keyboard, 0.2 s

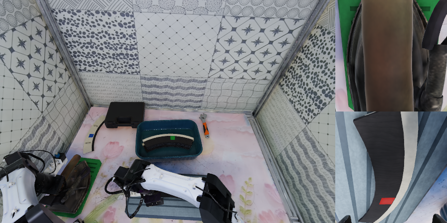R -20 736 241, 31 93 21, -14 -17 98, 78. L -429 708 243, 4 97 23, 99 -1 -11, 33. Camera 820, 2 72 69, 100 -2 0

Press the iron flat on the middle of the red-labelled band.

R> d28 r4 s4 e2 j6 L> x33
